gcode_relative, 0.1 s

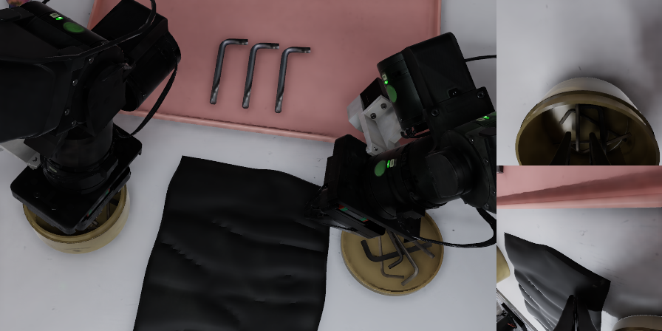R 288 -87 18, 9 57 -81, -16 -80 -58, 0. L 290 142 25, 0 14 -99, 83 -55 -7, 15. Camera 3 1 701, 44 -3 -90, -1 -100 3

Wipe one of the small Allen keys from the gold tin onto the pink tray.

T1 G91 G1 X-0.7 Y0.1 Z0.2
T2 G91 G1 X-0.2 Y0.4 Z-1.2 A0.2 B0.2 C0.3 S16.0
